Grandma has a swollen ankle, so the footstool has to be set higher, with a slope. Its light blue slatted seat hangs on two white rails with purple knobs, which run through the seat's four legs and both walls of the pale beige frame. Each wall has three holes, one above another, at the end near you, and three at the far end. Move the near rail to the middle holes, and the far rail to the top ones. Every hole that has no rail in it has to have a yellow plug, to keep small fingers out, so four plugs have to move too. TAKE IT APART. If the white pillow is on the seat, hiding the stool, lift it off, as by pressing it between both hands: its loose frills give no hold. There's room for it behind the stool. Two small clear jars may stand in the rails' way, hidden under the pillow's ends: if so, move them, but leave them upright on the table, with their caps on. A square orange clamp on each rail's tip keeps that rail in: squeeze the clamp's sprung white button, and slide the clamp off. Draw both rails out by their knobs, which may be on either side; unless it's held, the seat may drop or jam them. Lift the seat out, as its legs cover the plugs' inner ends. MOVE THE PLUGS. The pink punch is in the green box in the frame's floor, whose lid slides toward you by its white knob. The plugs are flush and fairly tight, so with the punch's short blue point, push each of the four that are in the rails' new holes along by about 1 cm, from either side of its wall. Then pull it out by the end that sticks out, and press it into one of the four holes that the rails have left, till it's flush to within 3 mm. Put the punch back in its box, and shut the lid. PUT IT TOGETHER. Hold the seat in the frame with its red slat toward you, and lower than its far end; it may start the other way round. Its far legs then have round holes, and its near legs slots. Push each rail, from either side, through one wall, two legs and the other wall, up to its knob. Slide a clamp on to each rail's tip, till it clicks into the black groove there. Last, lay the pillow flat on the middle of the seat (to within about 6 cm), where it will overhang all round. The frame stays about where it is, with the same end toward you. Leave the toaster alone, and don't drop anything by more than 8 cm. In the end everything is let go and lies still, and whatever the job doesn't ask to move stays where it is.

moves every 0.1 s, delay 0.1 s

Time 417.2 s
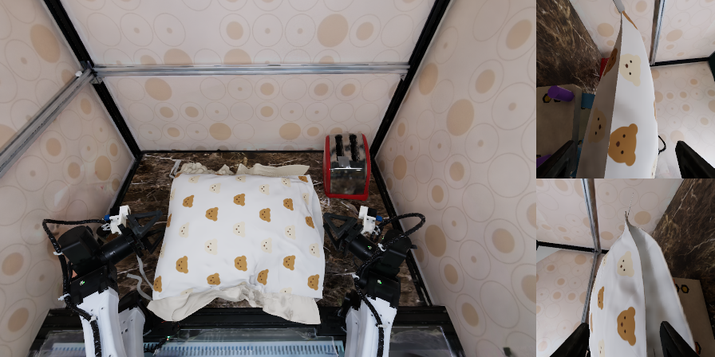C550 R541658343432508573517598505065 L427653338571507570515401495090

L501496499
hold
hold
hold
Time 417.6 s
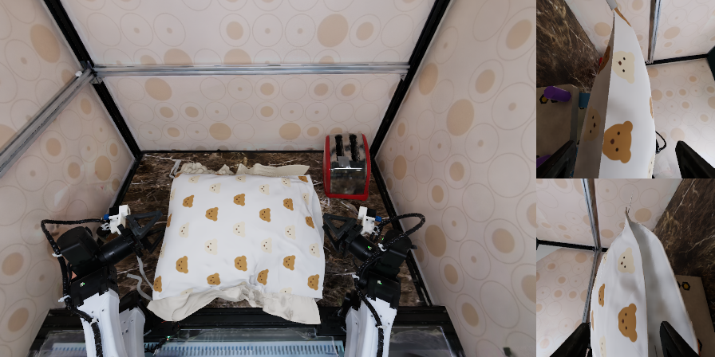C550 R541658342432508572516599505065 L428652338572506569515401492090

hold
R506499501500504500510 L491497503500496500506
R512497503500507500510 L482495505500492500506
R520496505500511500506 L471493508500486500500
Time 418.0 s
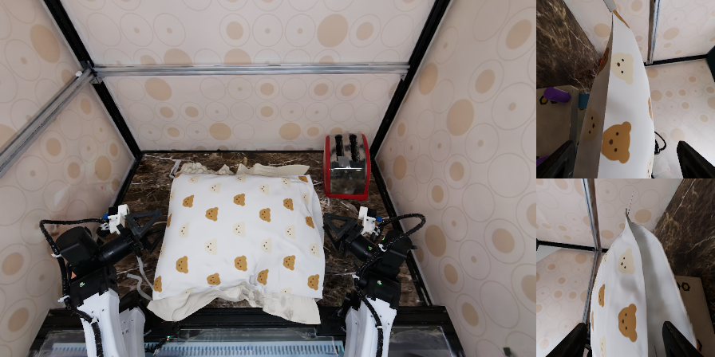C550 R542658342433507574516599505071 L426651338570505571516402492093

R522496505500512500500 L468494508499485500500
R517498504499509501500 L476498505498489499500
R513498503499507501500 L480498504498492499500
R511499503499506501500 L484500504498493499500
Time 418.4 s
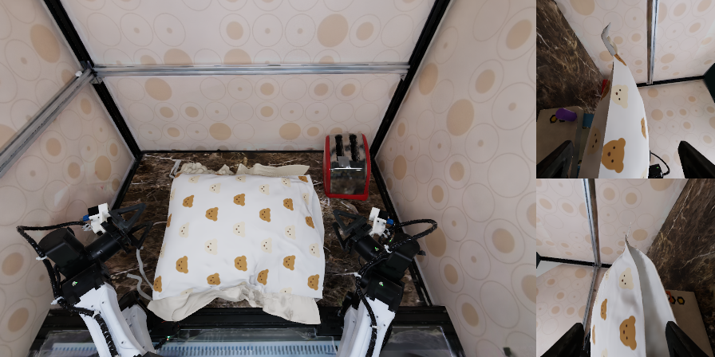C550 R548656344443507582517598504074 L417648341558505581517402494095

R512499503499506501500 L484500504499493499500
R511499503499506501500 L486500503499493500500
R509499502499505501500 L487500503499494500500
R507500502499504501500 L488500504499494499500
